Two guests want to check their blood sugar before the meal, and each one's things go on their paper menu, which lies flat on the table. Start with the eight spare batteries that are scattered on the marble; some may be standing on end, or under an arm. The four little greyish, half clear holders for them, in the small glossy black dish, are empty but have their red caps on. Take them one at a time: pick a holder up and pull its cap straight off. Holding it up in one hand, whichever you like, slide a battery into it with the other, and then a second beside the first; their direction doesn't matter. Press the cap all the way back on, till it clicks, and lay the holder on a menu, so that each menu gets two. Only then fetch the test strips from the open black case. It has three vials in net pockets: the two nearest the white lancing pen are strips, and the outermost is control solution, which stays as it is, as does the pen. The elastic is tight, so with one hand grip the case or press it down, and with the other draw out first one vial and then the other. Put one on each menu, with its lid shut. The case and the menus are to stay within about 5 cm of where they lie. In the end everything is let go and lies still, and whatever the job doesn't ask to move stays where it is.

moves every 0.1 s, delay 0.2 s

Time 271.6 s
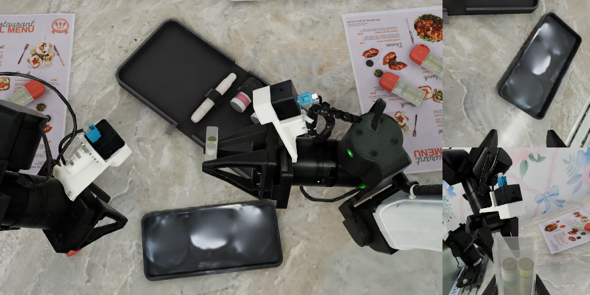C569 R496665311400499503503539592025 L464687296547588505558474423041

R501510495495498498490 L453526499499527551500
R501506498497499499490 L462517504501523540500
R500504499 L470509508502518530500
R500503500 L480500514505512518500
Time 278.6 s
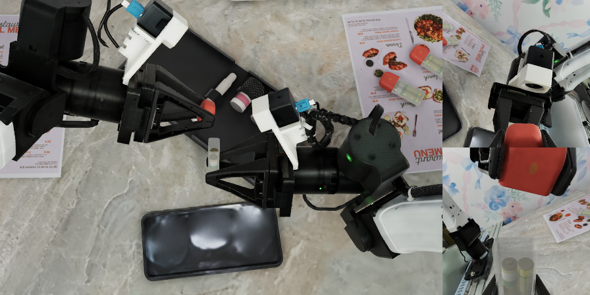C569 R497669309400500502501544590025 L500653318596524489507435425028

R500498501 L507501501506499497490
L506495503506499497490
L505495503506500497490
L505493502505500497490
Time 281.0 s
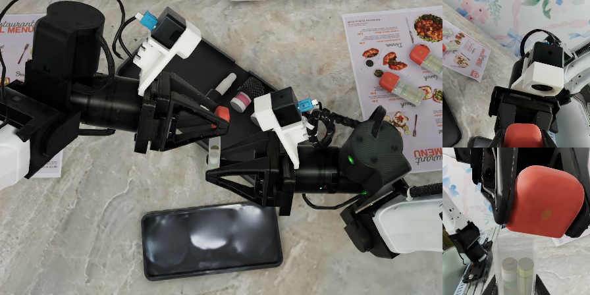C569 R497668309400499502502543590025 L503655318597523491507438422028

L500503497
R500500501 L501507495500503501490
L500510493499503502490
R500499501 L499514492498503502490
R500498501501501500490 L498517492496502502490
R500498501 L497516493496501502490
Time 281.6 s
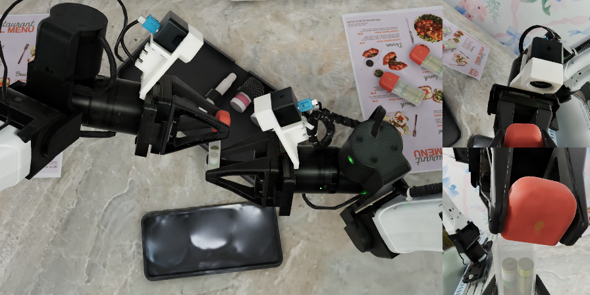C569 R497668309400499502502543590025 L503656317597524489506439421028

R500498501 L497516493496501502490
R501498502 L496513492496502501490
R501499503500502500490 L496509491496502500490
R502500505500503500490 L495507489496503500490
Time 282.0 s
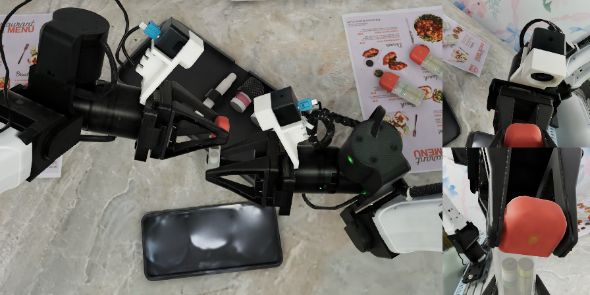C569 R497669309400499503502543590025 L503658316596524489507439421028

R502501506499504500490 L494505487496503499490
R503501508499504500490 L493502485496504499490
R504502510499505500490 L493501483495504498490
R504501510499505500490 L494500484495505498490
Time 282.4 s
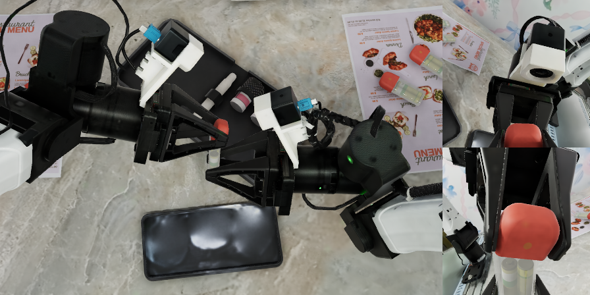C569 R497669310400500504503544590025 L502658315596525488506438422028

R503501511499506500490 L495499484495505498490
R503501512499506500490 L495499484497504495490
R503501512499506500490 L495499484500503492490
R503501511499506500490 L495499485503502489490
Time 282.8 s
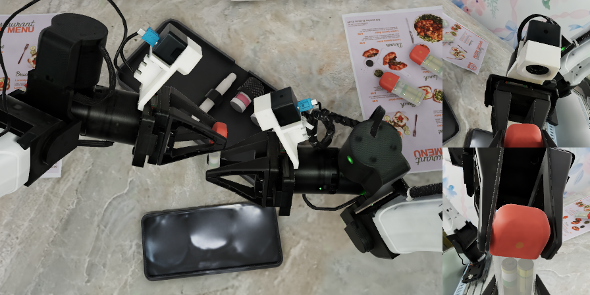C569 R497669309400500503503544590025 L502658315596524488506439421028

R503501512499506500490 L495499486504502487490
R504500513499507500490 L496498488505502486490
R504499513500507500490 L496497489506502485490
R503498512500507501490 L496497489507501485490
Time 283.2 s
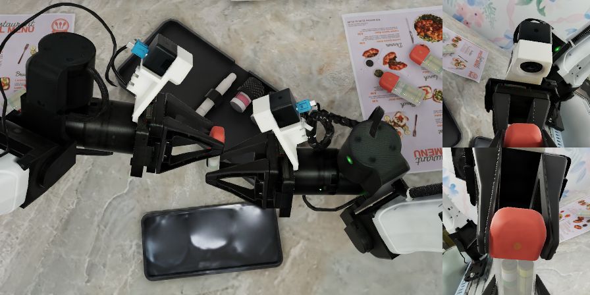C569 R497669309400500502501545589025 L501659314599515493503446416028

R503498512500507501490 L496497490508502485490
R502496509501505501490 L497500491505501489490
R501495506502503501490 L499503493502501493490
R500494504503502502490 L500505494499501497490
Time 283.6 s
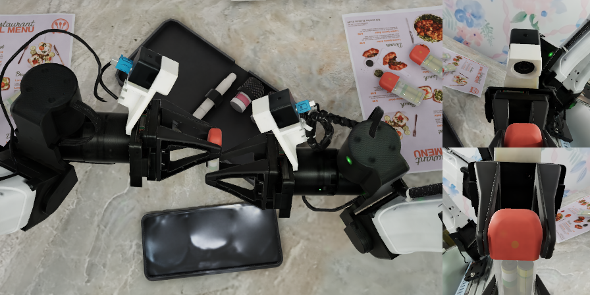C569 R497669309400500502502545589025 L501659313600503497499454411028

R499492501503501502490 L500507495497501499490
R500493501503500502490 L500508494497501500490
R500494501 L500509494496501500490
R499494501 L500509493496501500490
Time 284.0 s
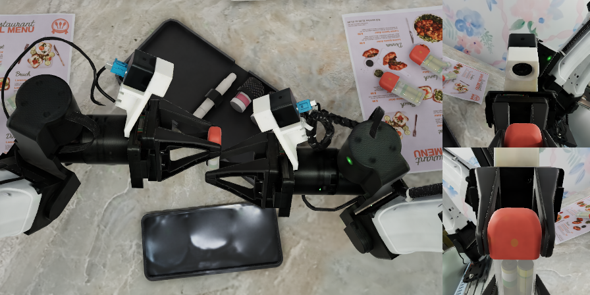C569 R497669309400499503502544590025 L501658314600501498499455411028

R499494500 L499509494496502501490
R499494501 L499509494496502501490
R500494501 L499509494496502501490
R499494500 L499509494496502501490
